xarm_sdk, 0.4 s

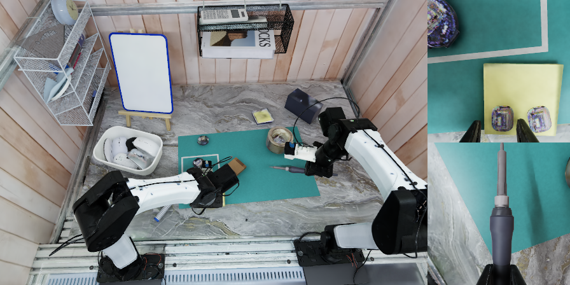R 229 -272 122, 7 19 -98, 93 -38 0, 15. L 194 61 31, 29 -2 -96, -9 -100 -1, 34. Camera -141 43 871, 56 -2 -83, -7 -100 -2
right.set_servo_cartesian([228.7, -272.1, 122.2, -179.7, -11.8, 67.8])
right.set_gripper_position(142)
left.set_servo_cartesian([193.9, 61.4, 31.0, -179.4, -16.8, -5.1])
left.set_gripper_position(326)

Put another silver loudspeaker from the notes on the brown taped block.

right.set_gripper_position(2)
left.set_servo_cartesian([195.1, 58.1, 26.7, -179.9, -17.2, -5.9])
left.set_gripper_position(338)
